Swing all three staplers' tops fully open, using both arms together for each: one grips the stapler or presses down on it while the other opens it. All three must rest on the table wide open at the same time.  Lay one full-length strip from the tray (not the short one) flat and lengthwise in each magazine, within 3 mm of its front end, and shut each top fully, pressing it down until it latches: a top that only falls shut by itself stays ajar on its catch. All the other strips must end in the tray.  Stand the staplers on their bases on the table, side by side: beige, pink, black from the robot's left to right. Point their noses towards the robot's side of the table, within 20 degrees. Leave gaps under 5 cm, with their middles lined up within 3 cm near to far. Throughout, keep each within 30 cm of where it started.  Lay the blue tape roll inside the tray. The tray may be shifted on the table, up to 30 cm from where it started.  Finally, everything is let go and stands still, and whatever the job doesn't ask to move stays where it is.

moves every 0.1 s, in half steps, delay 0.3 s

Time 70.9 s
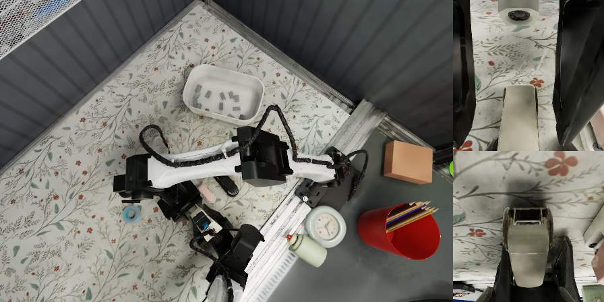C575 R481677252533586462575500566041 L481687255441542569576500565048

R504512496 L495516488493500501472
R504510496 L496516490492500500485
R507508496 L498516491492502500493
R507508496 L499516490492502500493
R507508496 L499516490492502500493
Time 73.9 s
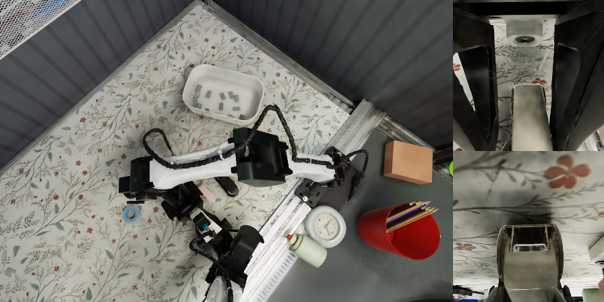C575 R482681252535585460575500566029 L480687254440541569576501565027

R494494500500500503495 L501522489489504499500
R493496498498500504495 L501522489489504499490
R496498498498500504495 L502522490489504499490
R496498498498500504495 L502522490489504499490
R494498497498500504495 L502522490489504499504
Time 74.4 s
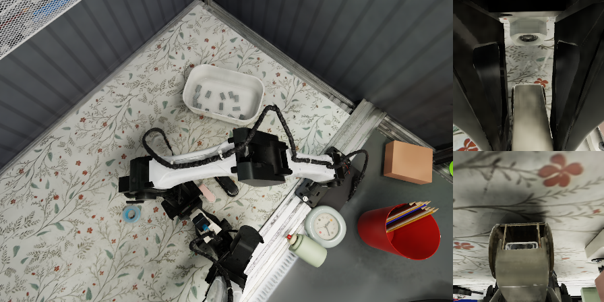C575 R483680252535585461575500566023 L480687254440541568575501566027

R494498497500500503495 L502522490489504499500
R496494498498500504509 L502522490489504499490
R499490499 L500522492489504499490
R496482501 L500522492489504499490
R494476503 L502522490489504499504
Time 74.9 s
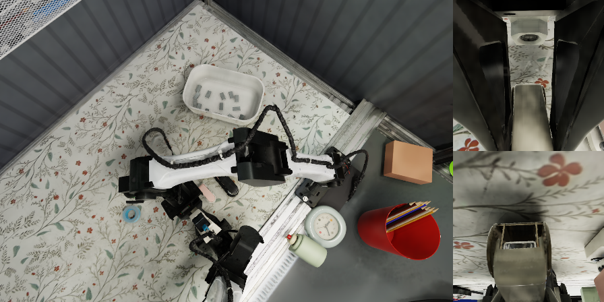C575 R483680252535585461575500566022 L480687254440541568575501566027

R490470507500502506500 L502522490489504499500
R488466511502502509500 L502522490489504499490
R484460518505502512500 L503522492487504498490
R480456523509504513500 L505522493489504497490
R471454531515504519500 L505522493489504497504
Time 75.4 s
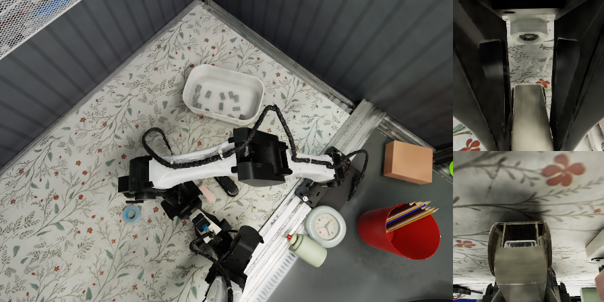C575 R482680252535585461574501567022 L480687254439541568575501566027

R464454538517504522500 L503522492489504497500
R458456546521506527500 L505522493487504498490
R451458553524506530500 L505522493487506498490
R449466557527506530500 L505522493487506498490
R447478558525506528500 L505522493487506498504
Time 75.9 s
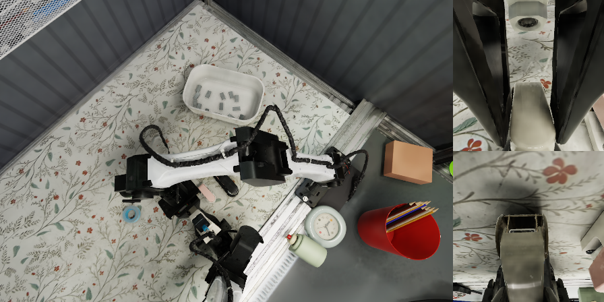C575 R480677254532588464574501568022 L479687253439540568575501567027

R448488555526506525500 L506522492487506498500
R452496554524504524500 L506522492487506498490
R467496541520504517500 L505522493487506498490
R474500534518502514500 L505522493487506498490
R480500532518502511500 L505522493487506498504
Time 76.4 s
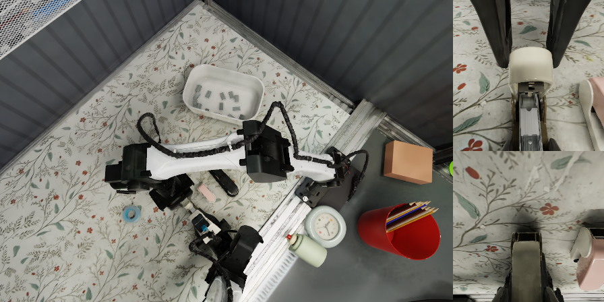C575 R473674261521594471575504566022 L479687253439540568574501567027

R486498529515502508500 L505522493487506498500
R489500529517504507500 L505522493487506498490
R491502529515504505500 L506522492487506498490
R493502528515504505500 L506522492486506499490
R496502525514504504500 L505522493487506498504
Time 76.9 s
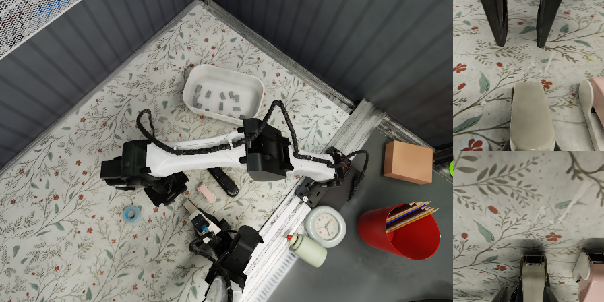C575 R469675264513596476574506567022 L479687253439540568574501567027

R497504527514504504500 L505522493487506498500
R501506526514504501500 L505522493487506498490
R506506524513504499500 L506522492487506498490
R506502522511504498500 L505522493487506498504
R509502519511504498500 L505522493487506498500
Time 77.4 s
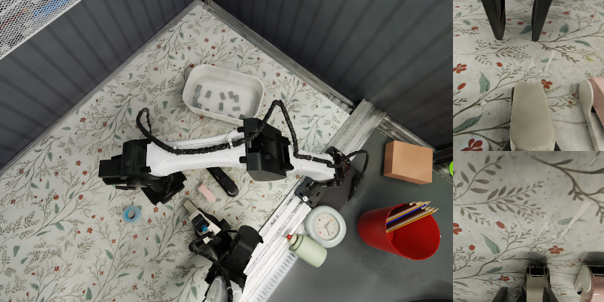C575 R466676266509598480574507567022 L479687253439540568574501567027

R509500519510504496500 L505522493487506498490
R509500519509504498500 L507522493487506498490
R510500518509504498500 L507522493487506498504
R511500515509504498500 L505522493487506498500
R507496510507502499500 L505522493487506498490
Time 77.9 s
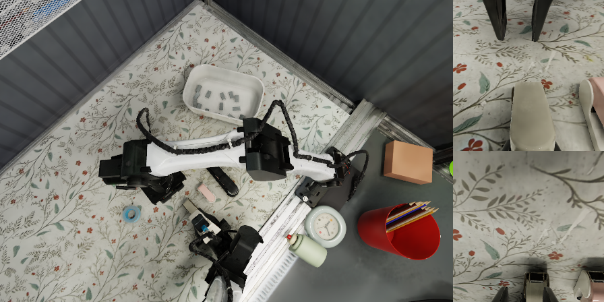C575 R465677266508598481574507567022 L479687253439540568574501567027

R501490504 L505522493487506498490
R500488503 L506522492487506498504
R500490500 L505522493487506498500
R501494499 L505522493487506498490
L505522493487506498490
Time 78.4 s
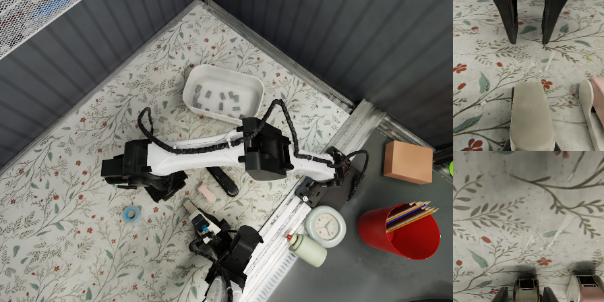C575 R466677269509598485575503566022 L479687253439540568574501567027

L506522492487506498504
L506522492487506498500
R501500499 L506508500493504498490
R500500500 L504494507501500499490
R500500500500500500526 L504496507501502499522
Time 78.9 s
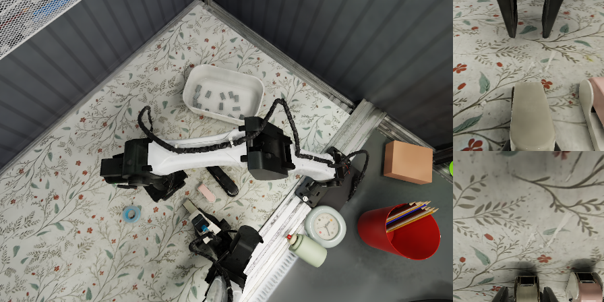C575 R466676269509599485575503566022 L479687253439540568574501567027

R497500500499500501526 L505496506500502497522
R497500500500500503516 L505498506500502497515
L507498507
L507498507
L507498507
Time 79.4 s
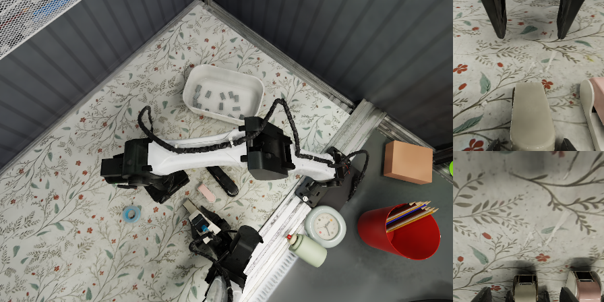C575 R467676269509599486575503566046 L479687253438540568574501567047

L508498506
L508498506
R501480499 L510474502499502496500
R504458499 L511448501497502494500
R509442495503500500500 L516430497491502487500
R513430491 L518416500488500481500
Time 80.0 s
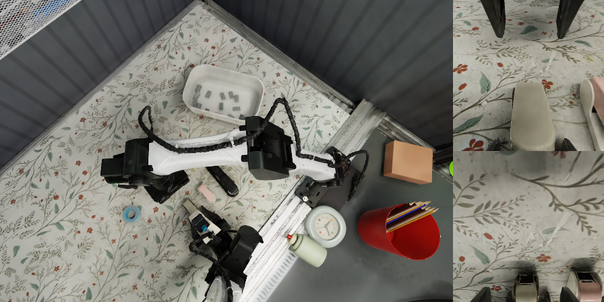C575 R467676269508599485575503566047 L479687253438540568574501567047

R518440490507500499500 L520416504484498474500
R520456490507500496500 L516428497479496471500
R534450496505498493495 L509448489477496475500
R545440505502498493495 L502460487483496481500
R541440509500498494495 L498468491491496487500
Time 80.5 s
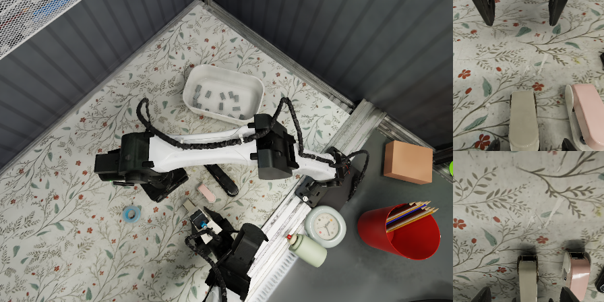C575 R467667269506599487576504565047 L483677252446555563577502564047

R547458514 L516470523502494490500
R556486520497498494500 L535464560512494492500
R561508523496498490500 L549462585517494492500
R534512517496498496500 L536468567516494494500
R514528509 L527468548514496495500
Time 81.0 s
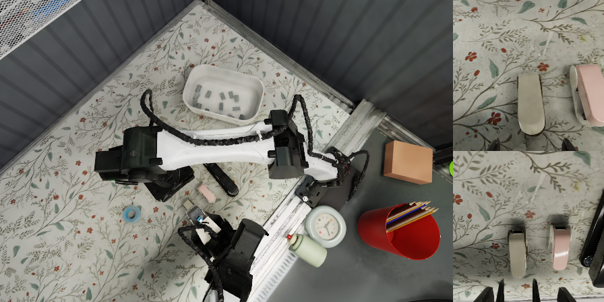C575 R476658269509599487575502566043 L485676251449567553576507564047

R506540503 L519466536516496497500
R506546503 L521466538516496497500
R498540504496498501500 L521466538516496497500
R496532504 L519464536516496497500
R493520501 L515462532517496495500
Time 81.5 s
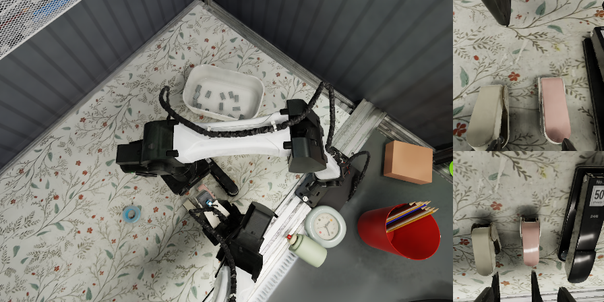C575 R483663272512598487575499566043 L489677258449568553576506565047

R496516498 L511462527519496497500
R496516496 L509464525517496498500
R500520497 L509464525517496498500
R500522497 L509464525517496498500
R497522497 L509462525517496498500
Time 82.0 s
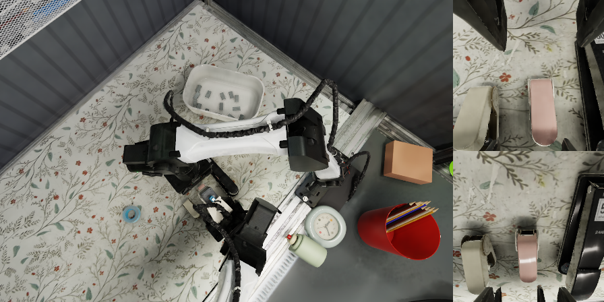C575 R483667273511598487575500566043 L491677260449568552576506565047

R497516497 L506464522516496497500
R497510497 L501472516513496499500
R499506499 L497480508508496500500
R500504497 L498484507508498500500
R500506497 L500486506506500500500
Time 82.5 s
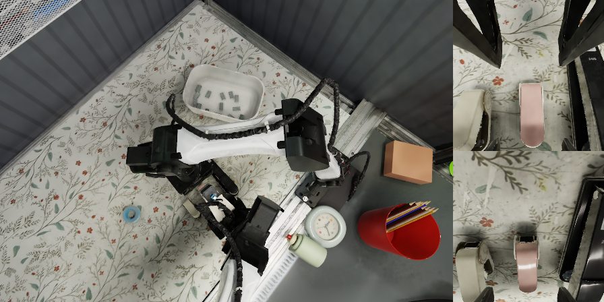C575 R483670273511599487575501566043 L492675262450567554575503566047

R502504496 L500490503
R501504499 L501492501
R501506499 L500494500
R501506499
R501506499
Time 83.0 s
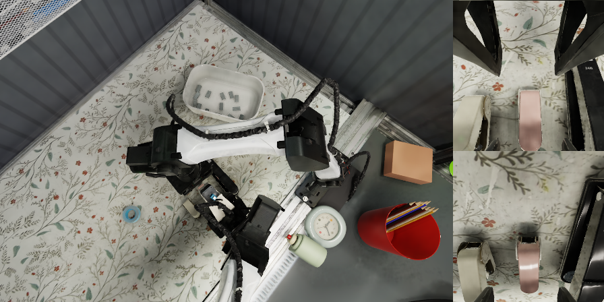C575 R483670273510598486575502566043 L492673263449565556574501567047

R501506499
R503506500
R503506500 L499504499
R501504499
L500504497
hold
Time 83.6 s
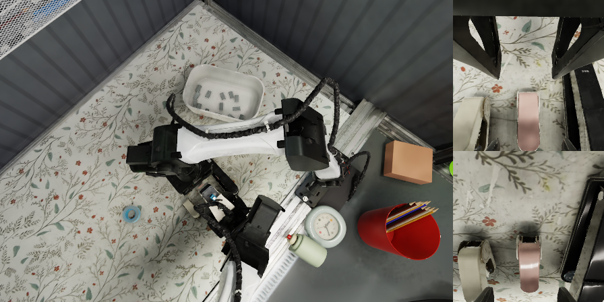C575 R483670273511598485575502566043 L492672263449565557574500567047

L499504499
L499504499
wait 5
L497512503508500506500
L497520508516500515500
R509506492492500491500 L494526514524498521500
R518510481481500482500 L496524522530498527500
R526514472473498476500 L497524524530498527500
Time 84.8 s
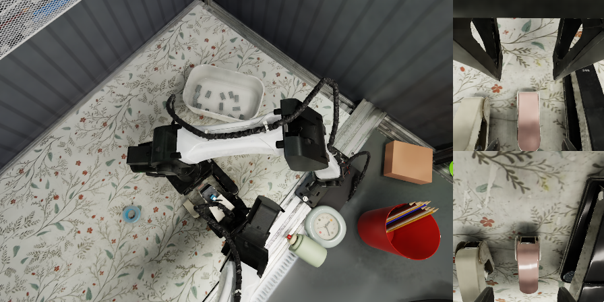C575 R483671273511598485575501566043 L491674262448563558575500566047

R533512468467498473500 L495518524530498524500
R536508468466500471500 L498522518523498517500
R536504468466500471500 L498530513515500511500
R530498473471500477500 L501540507505500506500
R527496479475500482500 L501550501
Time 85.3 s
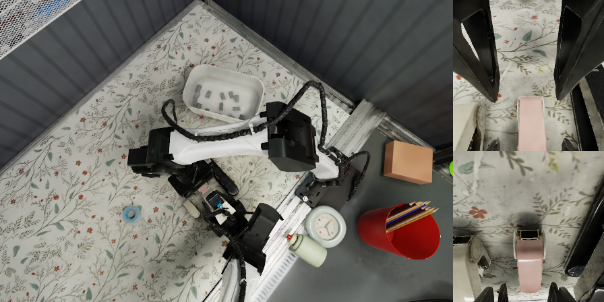C575 R486675269524593473575500566043 L490680264441547566575502566047

R519490485484500488500 L501550499498500504500
R513488491489500491500 L500550494497502503500
R510488496492500494500 L500534497
R512498495495500494500 L501524499
R514508495496500496500 L502524496494502503500
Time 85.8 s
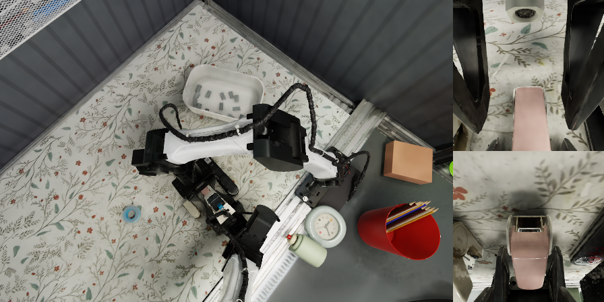C575 R489677265532587462575501566043 L489687265440544567575502566047

R514508495496500496500 L502524496494502503500
R516514494496500496500 L500524494493500504500
R512516492 L500524494491502502500
R512516492 L500524494490502501500
R510514491 L502522493490502501500
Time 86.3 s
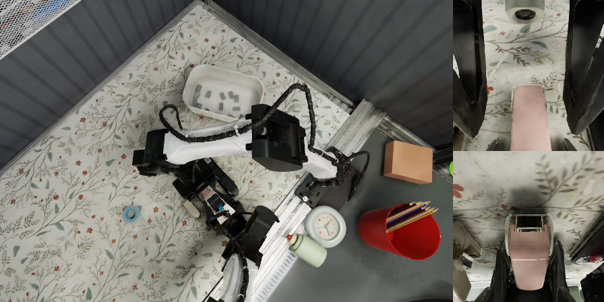C575 R490677265533586462575501567043 L489687265440542568575500566047

R512512492 L502524493489504499500
R510508493 L502522493489502499473
R509504495 L502522493489504499473
R507502493 L503522494490504498485
R509500495 L503522494490504498493
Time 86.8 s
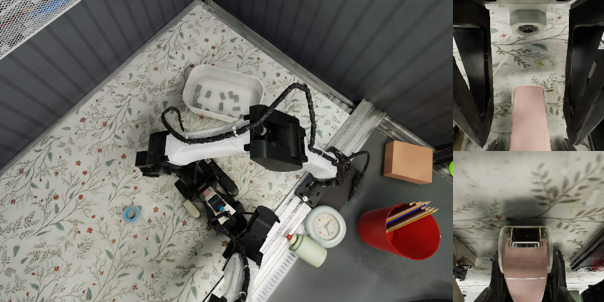C575 R490680265533586462575501566043 L489687265439541568575500567035

R509500495 L503522494490504498493
R509500495 L503522494490504498493
R506498497 L503522494490504498490
R503498497 L503522494490504498490
R500496500 L503526492487504498504
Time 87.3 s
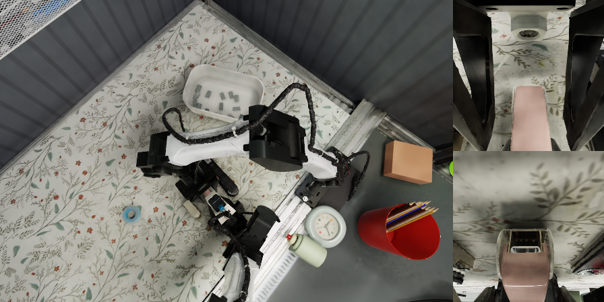C575 R491680265533586461575501566043 L489687265439541568575501567027

L503528492487506498500
L503528492487506498500
L502528490487506498500
L505528490487506498500
L505528490487506498500
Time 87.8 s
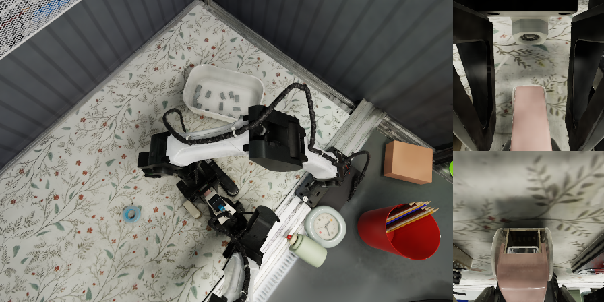C575 R491681264534585460575501566043 L489687265439541568574501567027

L505528490487506498500
L502528490487504498500
L502528490487504498500
L502528490487504498500
L502528490487506498500
L502528490487506498500
R500498500500500500495 L503528489487506498500
R500498500500500500495 L505528490487506498500
R500496500500500500495 L505528490487506498500
R500498500500500500495 L502528490487504498500
R500498500500500500495 L502528490487506498500
R500498500500500500495 L502528490487506498500
R500498500500500500495 L505528490487506498500
R500498500500500500495 L505528490487506498500
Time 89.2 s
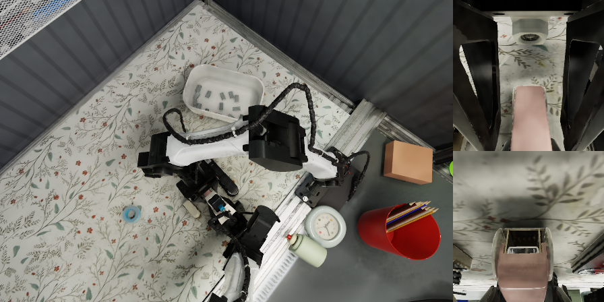C575 R491681264534585460575501566035 L489687265439541568574501567027

R500498500500500500495 L505528490487506498500
R500498500500500500495 L502528490487504498500
R500498500500500500495 L502528490487504498500
R500498500500500500495 L502528490487506498500
R499498499500500500495 L505528490487506498500
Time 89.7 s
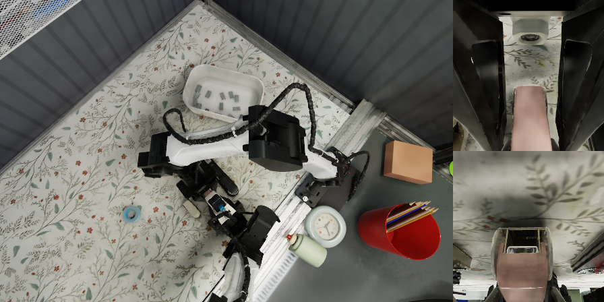C575 R492681264534585460575501566029 L489687265439541568574501567027

R497498500500500500495 L503528489487506498500
R497498500501500501495 L505528490487506498500
R497500500501500501495 L502528490487504498500
R500500500500500500495 L502528490487504498500
R500500500500500500495 L502528490487504498500
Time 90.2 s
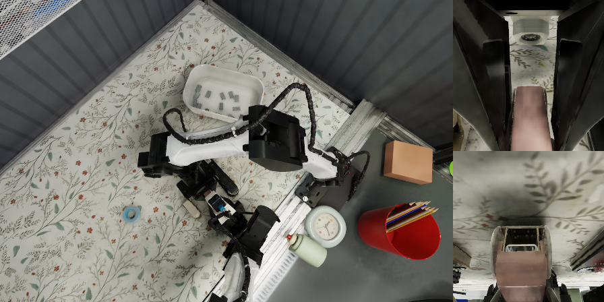C575 R491680264534585460575501566022 L489687265439541568574501567027

R500500500500500500495 L502528490487506498500
R500496500500500500509 L502528490487506498500
R500492497 L503528489487506498500
R497486500499502501500 L505528490487506498500
R494480503 L503528489487506498500
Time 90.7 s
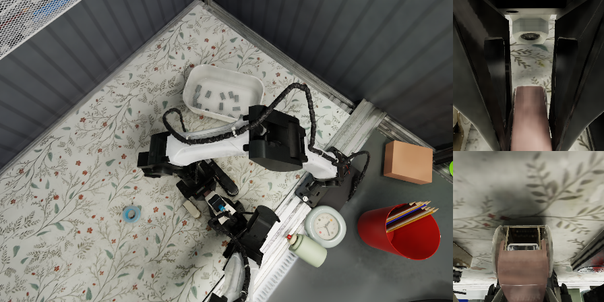C575 R491680264534585460575501566021 L489687265439541568574501567027

R493474507501502504500 L502528490487506498500
R488468508504500507500 L502528490487506498500
R484464512507502510500 L503528489487504498500
R479460516509502513500 L503528489487506498500
R470460524513502518500 L503528489487506498500
R464462529516504521500 L502528490487504498500
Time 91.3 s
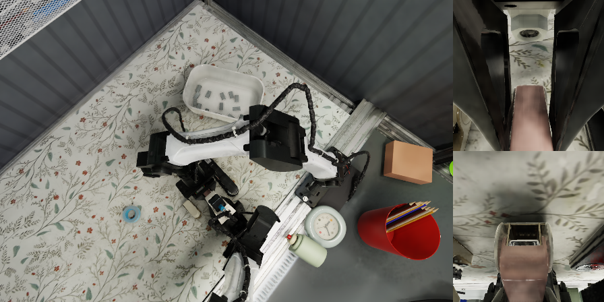C575 R491679265534585461574501567021 L489687266439540568575501567027

R460472533517504522500 L503528489487506498500
R457482536519504524500 L503528489486506496500
R454492539519504524500 L503528489486506496500
R450496543519504524500 L503528489486506496500
R448504547520504522500 L505528490486506496500
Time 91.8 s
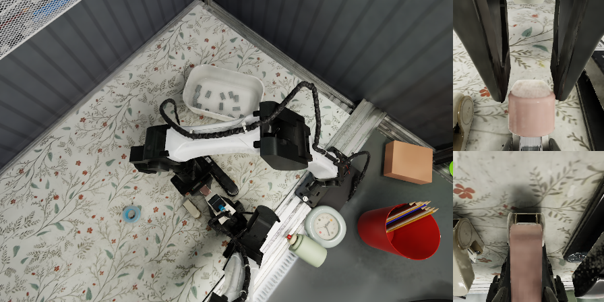C575 R488673268528591468574501567021 L489687266438540568574501567027

R451508547519504521500 L505528490486506496500
R463510536515504516500 L503528489486506496500
R466514534513504515500 L503528489486506496500
R466514531513504515500 L505528490486506496500
R469514528512504513500 L505528490486506496500
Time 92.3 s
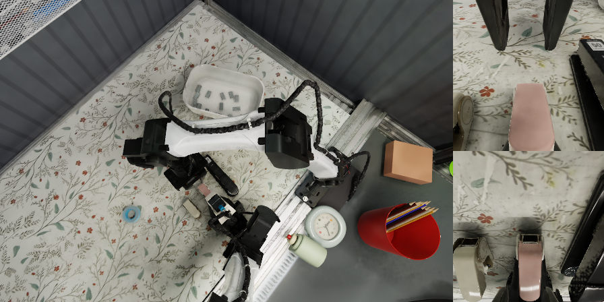C575 R482672274519595475574503567021 L489687266438540568574501567027

R469516528512504513500 L505528490486506496500
R470518527514504512500 L505528490486506496500
R475518526512504511500 L505528490486506496500
R476518524511504509500 L505528490486506496500
R479520524510504508500 L505528490486506496500
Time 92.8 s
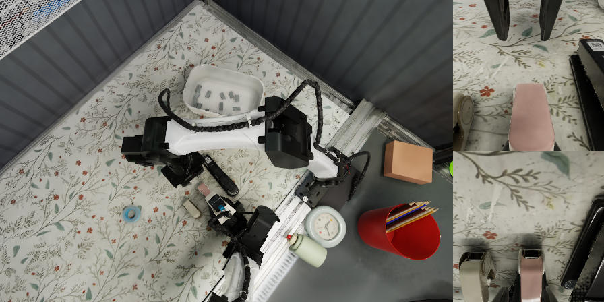C575 R479673276514597480574503567021 L489687266438540568574501567027

R480520523510504508500 L505528490486506496500
R482522522510504508500 L505528490486506496500
R485522519508504506500 L505528490486506496500
R488520516507504505500 L505528490486506496500
R489518515506504503500 L505528490486506496500
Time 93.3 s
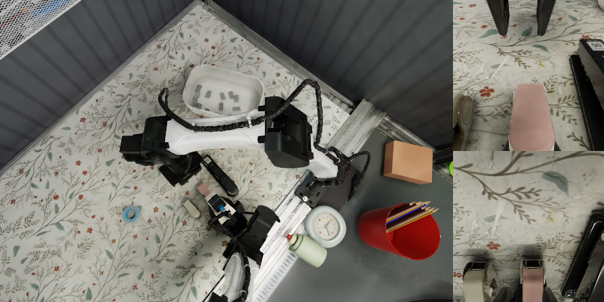C575 R477674278511598483574504568021 L489687266438540568574501567027

R489516515506504503500 L505528490486506496500
R491514514506504503500 L505528490486506496500
R495512510 L505528490486506496500
R497510506 L506528489486506496500
R499506501 L506528489486506496500
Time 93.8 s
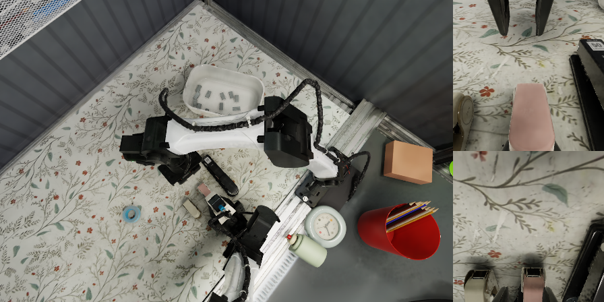C575 R476675279509598484574504567021 L489687266438540568574501567027

L505528490486506496500
L503528489486506496500
L503528489486506496500
L505528490486506496500
L505528490486506496500
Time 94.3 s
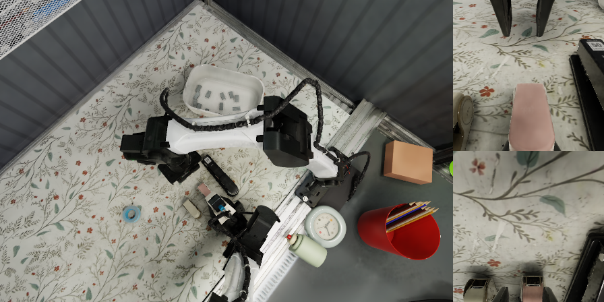C575 R475676280508599486575503566021 L489687266438540568574501567027

L505528490486506496500
L505528490486506496500
R500500500 L504512496493504498500
L506498503500502497500
R500500500500500500527 L506498503500502497522
R500500500500500500527 L506500503500502497522
R500500500500500500516 L504500502499502499514
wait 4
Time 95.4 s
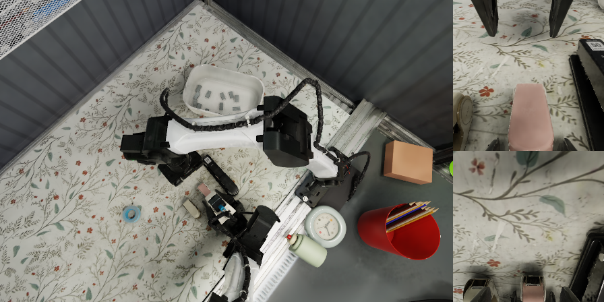C575 R475676280508599486575503566047 L489687266439540568574501567047

hold
R503478500 L506476497497500497500
R506458500 L509452495496500496500
R510442496503500500500 L510432491488500487500
R512428492 L511418488487500482500
R513434491506498503500 L510410491486496475500
R513436488505498506500 L506416489482494474500
R537446496508498509500 L501436486483494478500
R561456502508498512500 L494452484485494484500
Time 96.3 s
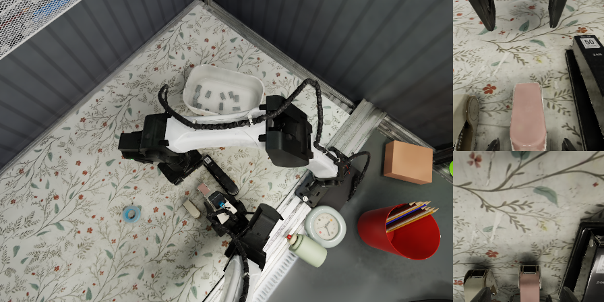C575 R477672280511598486575501566047 L492680264444553564577503564047

R559466503508498512500 L488464487493494490500
R551472505508498515500 L514458506503492494512
R538482509508498517500 L537446526510492496512
R538488509506498516500 L546440536517492498507
R522484507506498516500 L545462529514494501500
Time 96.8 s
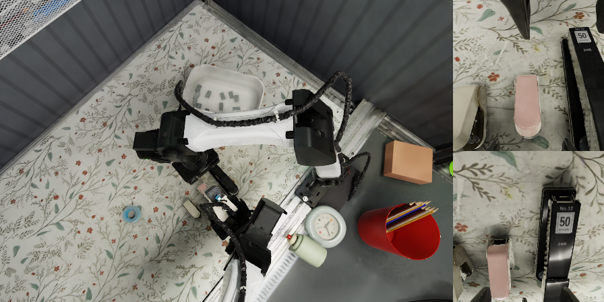C575 R488667281511599490575499566047 L494677260450568553577506564052

R505482506505498517500 L532482517510494505500
R500484506505498514500 L522484518510492505500
R503488506504498510500 L519478521514492504500
R501486504504498510500 L514472522517492504500
R500484506504498510500 L513470521517492504500
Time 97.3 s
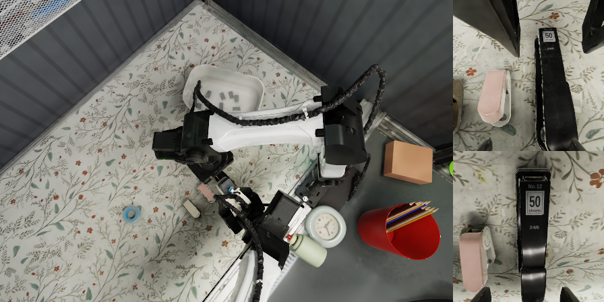C575 R496668281508599492575499566047 L503674265452569554577503564059

R498482504501498510500 L510474520517492504500
R496482504501498510500 L507476520517494504500
R494484503502498509500 L507478520515494505500
R496484501502498509500 L506478522515494505500
R496484501502498509500 L505474520518494505500
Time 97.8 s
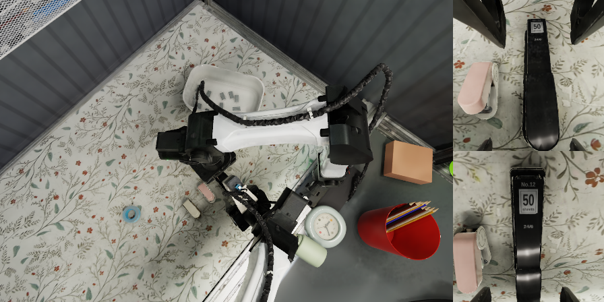C575 R497668282507600493575499566047 L507675266452570553576503565059

R496486501501498507500 L499470517518494505500
R497492500 L498468515518494505500
L496468517518494505500
L496468517518494505500
L496468517515496505500
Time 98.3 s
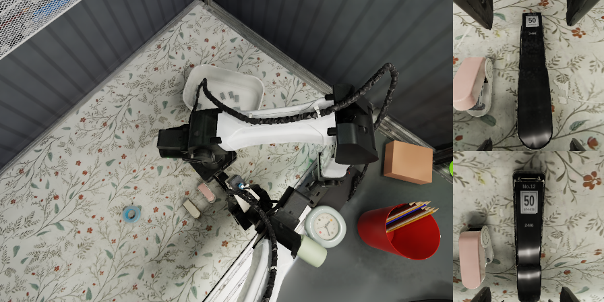C575 R496666282504600494575501566047 L508677267452570552576503565059

L496472514514496504500
L497478511511498503500
L497486506507498502500
L498490504
L501494501
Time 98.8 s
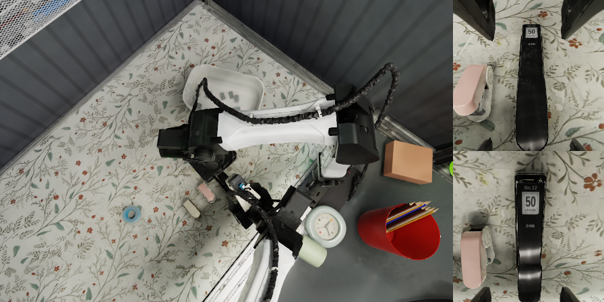C575 R496666282503600494575502566047 L508674268450567555575502566059

L501494501
L501496501
L501496501
L500496500
L500496500
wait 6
